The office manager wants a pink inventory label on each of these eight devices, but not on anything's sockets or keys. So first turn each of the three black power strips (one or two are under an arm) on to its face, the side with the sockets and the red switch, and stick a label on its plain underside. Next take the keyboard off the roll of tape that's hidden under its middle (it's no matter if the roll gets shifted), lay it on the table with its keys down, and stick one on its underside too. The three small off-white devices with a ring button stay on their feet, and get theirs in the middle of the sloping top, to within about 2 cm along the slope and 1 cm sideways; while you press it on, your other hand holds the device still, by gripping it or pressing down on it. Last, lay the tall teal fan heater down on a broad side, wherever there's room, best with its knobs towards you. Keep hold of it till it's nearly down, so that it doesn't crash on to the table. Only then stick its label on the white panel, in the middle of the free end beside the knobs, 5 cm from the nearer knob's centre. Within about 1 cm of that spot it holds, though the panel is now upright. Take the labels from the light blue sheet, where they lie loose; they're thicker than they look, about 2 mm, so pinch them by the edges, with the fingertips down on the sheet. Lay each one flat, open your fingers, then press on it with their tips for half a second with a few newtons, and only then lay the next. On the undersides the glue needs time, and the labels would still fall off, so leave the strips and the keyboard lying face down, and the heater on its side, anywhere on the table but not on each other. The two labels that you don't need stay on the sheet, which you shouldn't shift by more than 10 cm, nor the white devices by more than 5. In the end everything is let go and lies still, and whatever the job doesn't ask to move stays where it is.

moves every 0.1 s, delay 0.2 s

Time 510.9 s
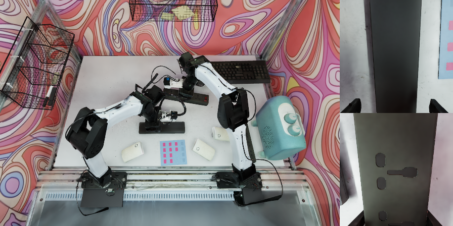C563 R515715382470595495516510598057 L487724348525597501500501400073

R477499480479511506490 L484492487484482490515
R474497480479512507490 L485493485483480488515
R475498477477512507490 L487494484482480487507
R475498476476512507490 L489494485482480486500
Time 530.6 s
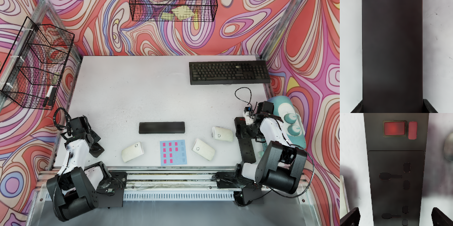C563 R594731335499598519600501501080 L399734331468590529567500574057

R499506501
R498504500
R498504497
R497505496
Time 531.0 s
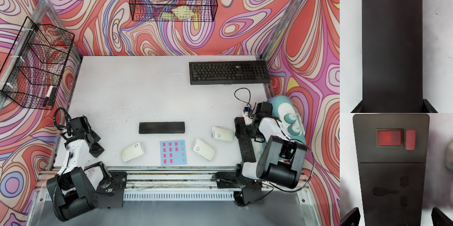C563 R594734337499598520600501501080 L399734331468590529567500574057

R497504496
R498502498500500500460
R499500500500500500460
R500499501501500500460
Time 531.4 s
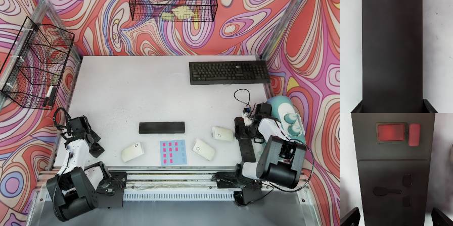C563 R594735336499598519600501501071 L399734331468590529567500574057

R500499501501500500460
R500499500501500500460
R500499501501500500460
R500494501
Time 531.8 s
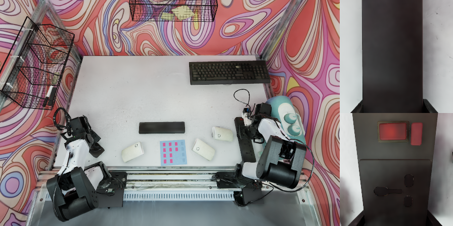C563 R594735336499598519600501501057 L399734331468590529567500574057

R500488501
R500479501
R501470502
R501473504
R501480505
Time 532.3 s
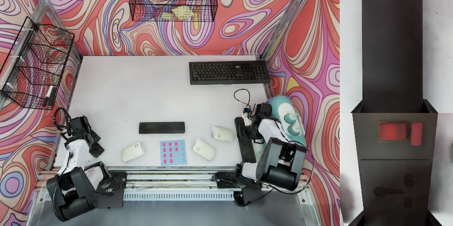C563 R593733335499598519600501501057 L399734331468590529567500574057

R501489503
R501492501
R501492503
R502492505
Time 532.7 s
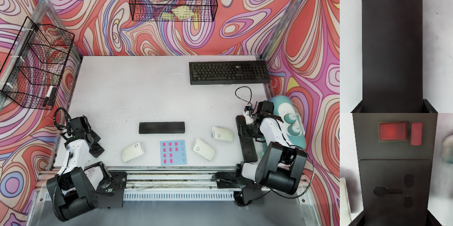C563 R593729336499598519600501501057 L399734331468590529567500574057

R502493505
R501496503
R500498501
hold
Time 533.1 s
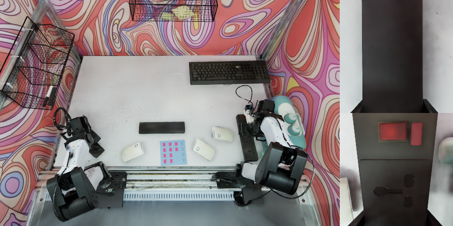C563 R594728336499598520600501501057 L399734331468590529567500574057

hold
hold
hold
R498492502500500501490 L500500500500500500518
R495484503500500503490 L500500500500500500518
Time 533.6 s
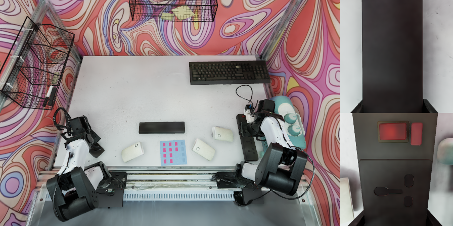C563 R594727337499598520600501501057 L399734331468590529567500574057

R484474506501501508490 L501491499500500500517
R473469508502502512490 L497476505504500503500
R465473508501503516490 L501462510507501502500
R462479506500505519490 L506452513509502499500
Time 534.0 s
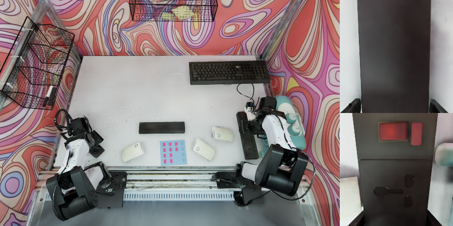C563 R592722339496597522600504501057 L402736327473593523568501573074

R470488502499505516490 L507460511507502498500
R469489503499505517490 L517469511507504492500
R466486507500505518490 L527475512508507487500
R472487508501504515490 L521479513508506490500
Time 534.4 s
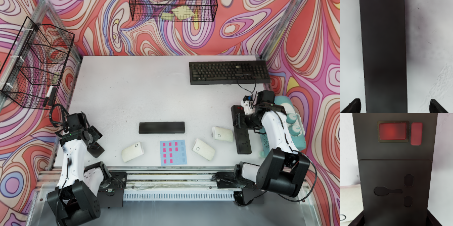C563 R583715342483595525598518499057 L405724329476593529570496572074

R469485510502504517490 L524478518511506488514
R466484511501504518490 L528478521512507485514
R460481513502504521490 L534475525515509482508
R457478516503505523490 L537472528516510480500
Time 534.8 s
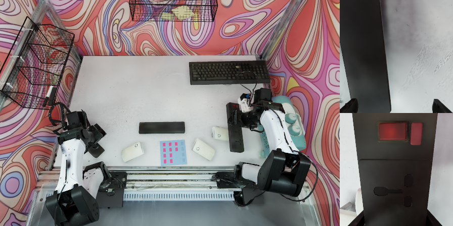C563 R575711343471592526595531496057 L413721330493595531572484567084

R457478517503506524490 L539471529517511479500
R457476519504506524490 L540470529517511479500
R456474520505505524490 L540471529517511478500
R456473522506505524490 L541470530517510478500
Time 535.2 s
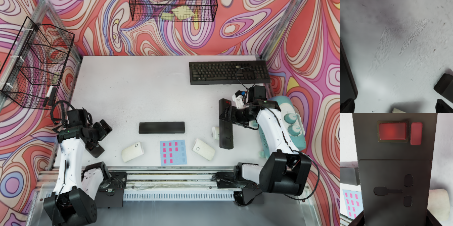C563 R564707346456585529588547493057 L426716333517591538572463558088

R456474522506505525490 L540468532518510478500
R456475522506505525490 L540466533519510478500
R457479520506505525490 L540466533520510477500
R457482519506505525490 L540465533520510477500
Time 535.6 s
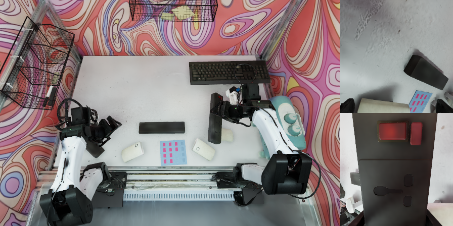C563 R552701351443575534577563491057 L439712337542582540566443549088

R460483518506504524490 L541467532520510476500
R461481520507504524490 L541469530519510476500
R464479521508504523490 L541469529519510476500
R464479521508503522490 L540466529520510476500
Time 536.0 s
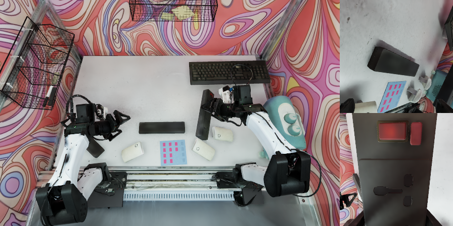C563 R540700355432562538563577487057 L452706342564565541554424537088

R466480520508503521490 L538464528521509477500
R466481520508503521490 L535464527521508478500
R468482519508503520490 L531463525521507479500
R469481519509503520490 L528463524521506480500
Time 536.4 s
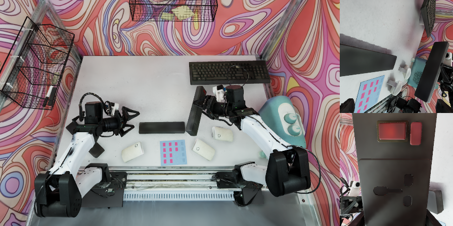C563 R531697359424549543549586487057 L465703346580546537538412529088

R470479520510504519490 L526462522521506482500
R471478520511504519490 L525462520521506483500
R472477521511505519490 L524461519521505483500
R473475521512506519490 L523462517520505484500
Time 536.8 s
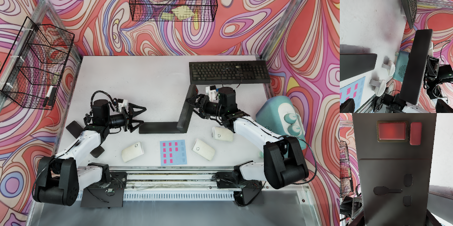C563 R522697361419538545535593486057 L474700350589530534523405523088

R475475520512506519490 L524463515520504485500
R478474517512506518490 L522463514520503486500
R482474515512506517490 L520464512520502488500
R489474512512505514490 L512466511518500490500
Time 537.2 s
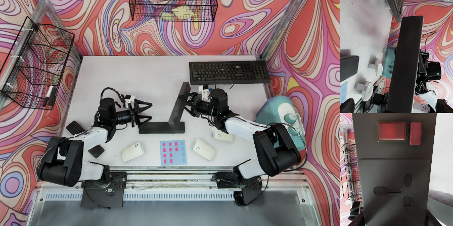C563 R513697366416526548523596487057 L482698354594516529511402519088

R491475510511505513490 L509467511518499492500
R492477509511505512490 L508469512517497494500
R491480508510504511490 L509472513516497495500
R491481508509504510490 L508473513515497496500
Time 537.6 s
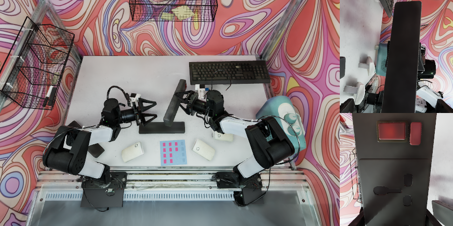C563 R509694368416517551514598489057 L487695354596509526505401515088

R492480508509504510490 L507475514514496496500
R492477509510504511490 L507476513514496496500
R492476509511504511490 L507477513514496496500
R495475508511503510490 L504477512514496496500
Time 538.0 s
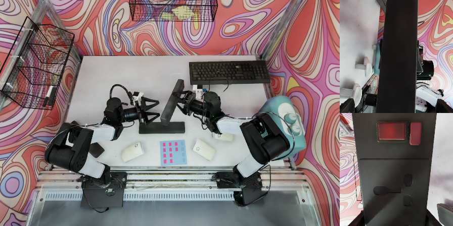C563 R506695369416514552510599488057 L490694355596508525504401513088

R497474507511503509490 L501476511514496496500
R499472507512503508490 L499476510513496496500
R499474507511503507490 L499477510513496496500
R499476506511502507490 L499477510513496496500
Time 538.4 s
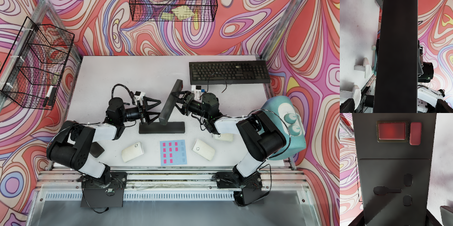C563 R504696369416512553507599488057 L492694355596507525504401513088

R499476506510502507490 L499477510513496496500
R499477505510502507490 L499479508512497497500
R499478504509501506490 L499483506510498498500
R499481502508501505490 L499488503508499498500
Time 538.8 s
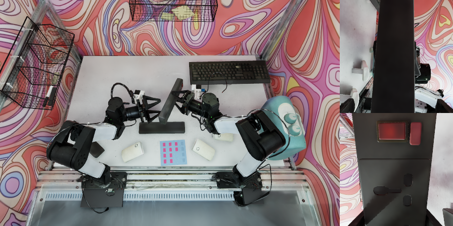C563 R504694370416510554505599490057 L491692357596505527503400509088

R499485501506500504490 L499492501506499499500
R500490500504500502490 L500495500504500499500
R500495500
hold
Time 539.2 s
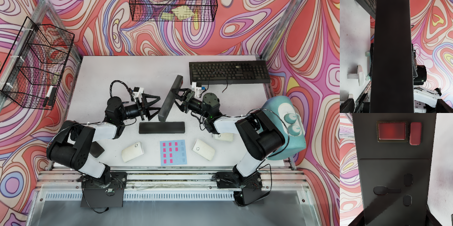C563 R504690371417503555501600496057 L492689358596501529500400503088

L500502499
L500503499
L500503499
L500503499
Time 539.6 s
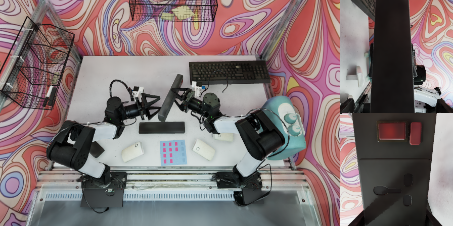C563 R504689371417502555500600498057 L492688358596500529500400501088

L500503499
L500502499
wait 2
L508502502
L515503504
L515502505
L515497507
L513494508
L514494508
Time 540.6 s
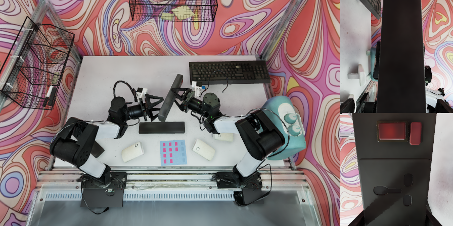C563 R504689371417502555501600498057 L495691358596502527501400504088

L512495507
L510495507
L509495507
L510495507
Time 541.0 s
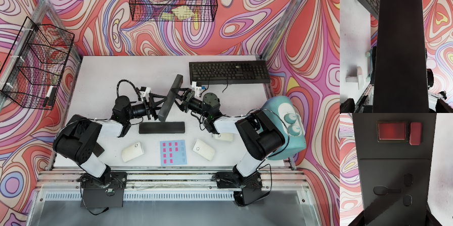C563 R504690371417502555501600498057 L499691359596502528501400503088

L510495506
L507495505
L504494504
L502494503
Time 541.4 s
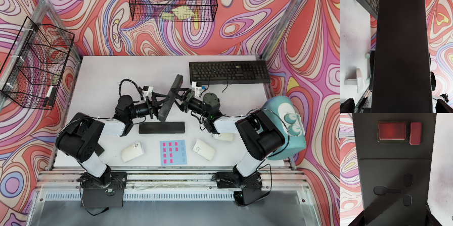C563 R504690371417502555501600497057 L502691360596502528501400503088

L502494503
L502494503
L502494502
L502495502
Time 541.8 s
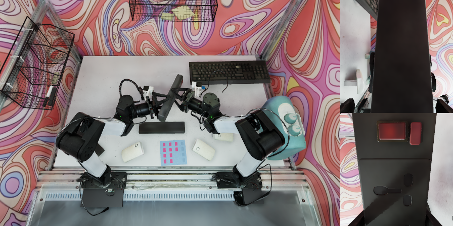C563 R504690371417502555501600497057 L502691361596502528501400503088

L501497501
hold
hold
hold
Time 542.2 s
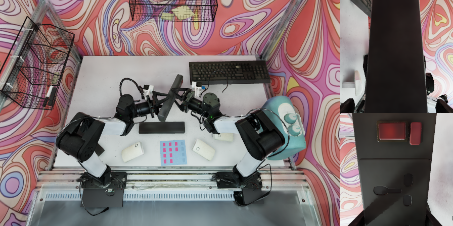C563 R504690371417502555501600497057 L502690361596501529500400502088

hold
L500500500500500500460
L500500500500500500460
L500500500500500500460
L500500500500500500460
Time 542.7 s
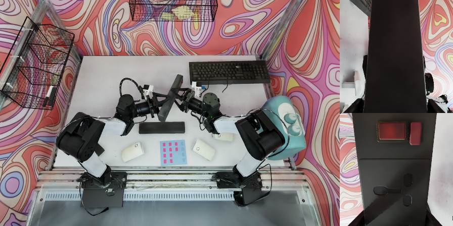C563 R504690371417502555501600497057 L502690361596501529500400502063

L500500500500500500460
L500500500500500500460
R500500500500500500525
R500500500500500500525
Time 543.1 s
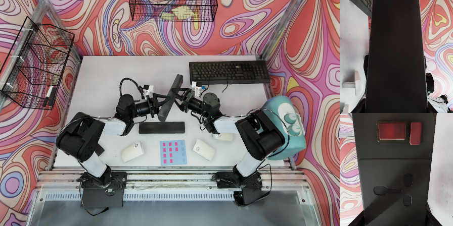C563 R504689371417502555501600497057 L502690361596501529500400502057

R500500500500500500521
R500506499 L500496499
R500507499 L500496499
R500507499 L500496499
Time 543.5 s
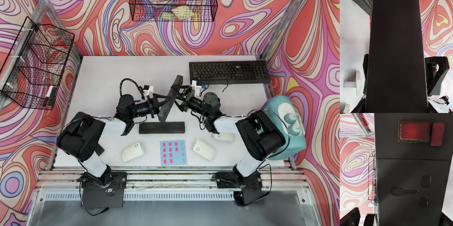C563 R504688371417500555500600499080 L503691361596502529501400503057

R508506494 L491498500503499501490
R515506490 L481500500505497503490
R528507483498500497500 L472505504509494509490
R537506480499500494500 L463509509513491513490
R529506485499499495500 L471509509511493512490
R525513486496498490500 L474512509512493514490
R523528487491497484500 L476511509515494516490
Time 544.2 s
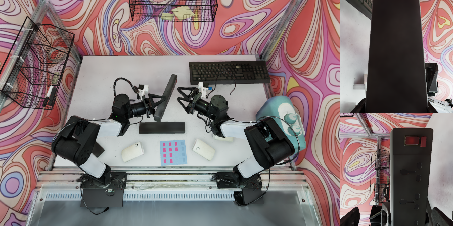C563 R512684367418498557500600503080 L495692363594507534508400497057

R525536487488496479500 L472509509519494519490
R526536489488497478500 L467508512520493521490
R523538490487496477500 L467510509520495522490
R521537491486496477500 L467511507519496524490
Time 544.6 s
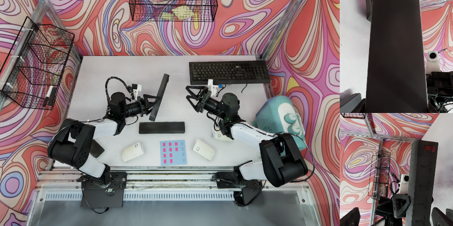C563 R521680365418503558509599507080 L488698367589518542525404489057

R523533490487496477500 L467512504519498525490
R524532489487496477500 L467511503518499525490
R525532487487496476500 L467510500517501526490
R527533485486496475500 L467511498516502526490
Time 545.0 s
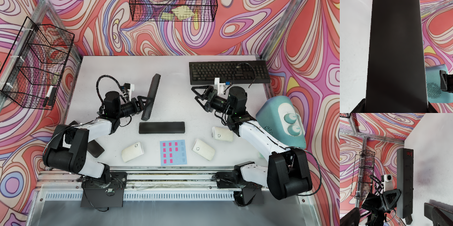C563 R529681365421520558528596505080 L478704370581531551546414478057

R529532483486495474500 L467510495515504527490
R532531482486496474500 L467509494515505527490
R535530481486496473500 L467509491513507527490
R536531480486497472500 L467509489512508527490
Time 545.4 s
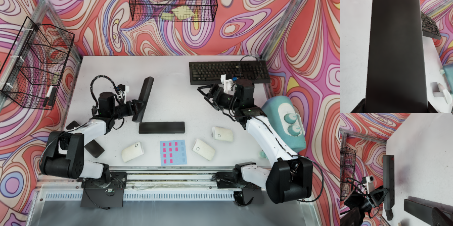C563 R537681365427538557548588503080 L467709370571544555566432470057

R537531480486497471500 L468509485511510527490
R538532480485497471500 L469508483510511526490
R539533480484497471500 L471507480508513526490
R540532480484498471500 L472508477507515526490
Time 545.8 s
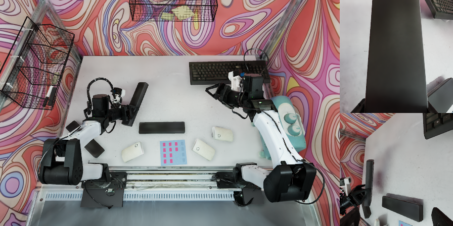C563 R548680364439555557569573502080 L456715367560557556580454461057

R540530479484498472500 L473509473505516525490
R540528479484498472500 L474507471504518524490
R541526480484498472500 L476510468502519523490
R540525480485498473500 L479513466501520521490
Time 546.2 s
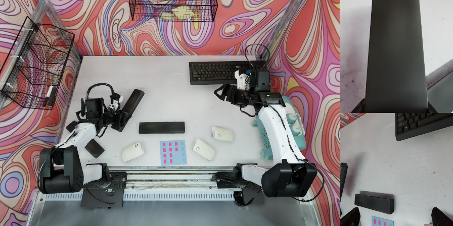C563 R560682363457571555586552500080 L446719360550569553584478451057

R529524481485498480500 L487509474500516515490
R526524481486499482500 L493515479500513509490
R524522482486499484500 L498519483499510505490
R524521483486500485500 L499523485499508503490
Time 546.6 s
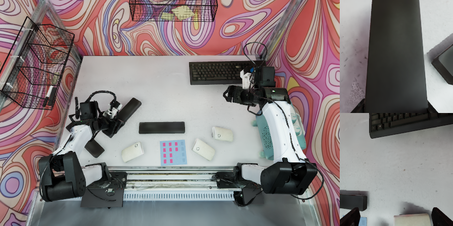C563 R570683361475581553595530499080 L439723353541577548579496439057

R520518485487500488500 L500520488499506502490
R518519485487500489500 L501515494501504500490
R516519485487500490500 L501509498502502499490
R515518485488500491500 L502508499501502498490
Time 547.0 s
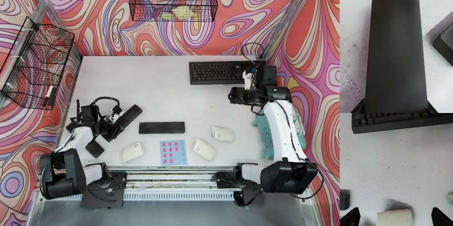C563 R576683360487585551599516499080 L438729349540581543575499434057

R514518486488500492500 L502507498501501497490
R513517486488500493500 L503508497500501497490
R512517486488500493500 L503508496500501496490
R511516486488500494500 L504508497500501496490
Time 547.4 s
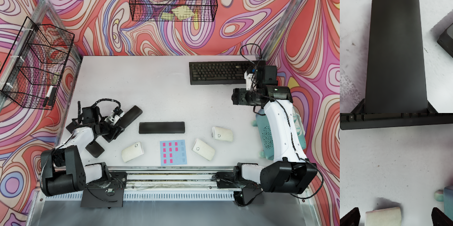C563 R580684360495586550600507499080 L437732350539581544574501433057

R508517486488501496500 L504505497500501496490
R506517487488501498500 L504502496500501496490
R503518487488501499500 L504502495499501496490
R502518487489501500500 L505502494499501496490
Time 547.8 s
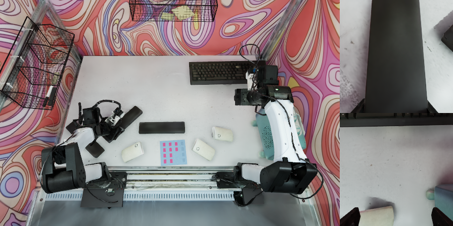C563 R582683359500587550600501499080 L437734350539581545574502433057

R501517487489501500500 L505502494499501496490
R501517487489500500500 L505502494499501496490
R501516488490500500500 L505501495499501496490
R500512490492500500500 L504501495498501496490
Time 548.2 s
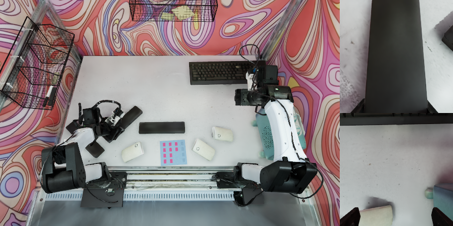C563 R583684359500588548600500499080 L437734350539580545574502433057

R500507493495500500500 L504501495498501497490
R500504495 L504500496
R500502498 L504500497
L503500498
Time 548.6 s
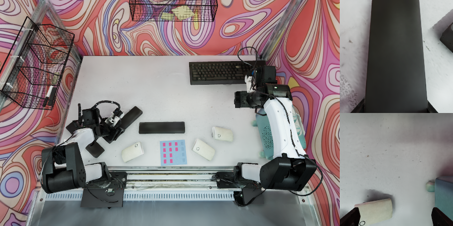C563 R583687356500591542600500499080 L437734350540580545574500433057

L502500499
hold
hold
hold
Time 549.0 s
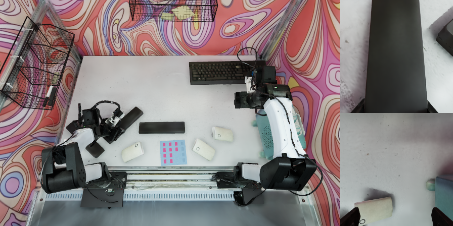C563 R583687356500591541600501499080 L438734349542580544574499433057

L499500500500500500518
L499500500500500500518
L499500500500500500516
L498501500
L497502500
